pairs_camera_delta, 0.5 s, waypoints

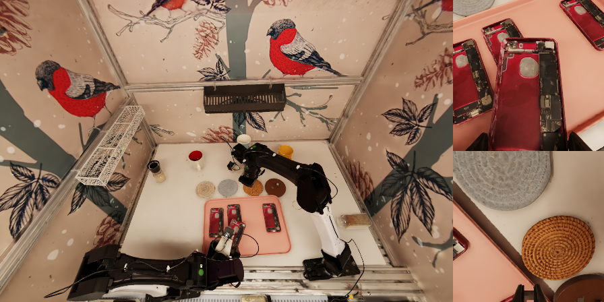R 106 162 896, 1 63 77, 54 -65 53, 9. L 8 376 718, 31 -2 95, 91 28 -30, 66. Camera 863, -4 -67 -74

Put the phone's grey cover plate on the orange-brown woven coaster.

R: position x=+14 y=+12 z=+57 rotation rx=-2.4 ry=+1.5 rz=-0.9 grip=-3 | L: grip=-41
